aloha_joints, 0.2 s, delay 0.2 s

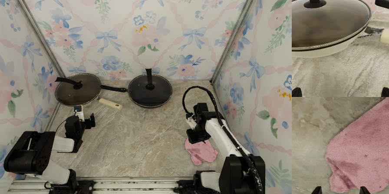R joints 1 72 50 -63 1 -15, 212 -303 105, 9 -1 -100, 27 -96 3, 44. L joints -1 88 16 50 -8 1, 369 319 91, 92 12 -37, 10 -99 -6, 93. Camera -136 -44 875, 64 0 -77, 0 -100 0
[-0.020, 1.533, 0.287, 0.874, -0.146, 0.018, 1.00, 0.012, 1.260, 0.879, -1.092, 0.009, -0.261, 0.48]

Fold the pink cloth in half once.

[-0.020, 1.533, 0.287, 0.874, -0.146, 0.018, 1.00, 0.020, 1.274, 0.900, -1.191, 0.001, -0.288, 0.47]
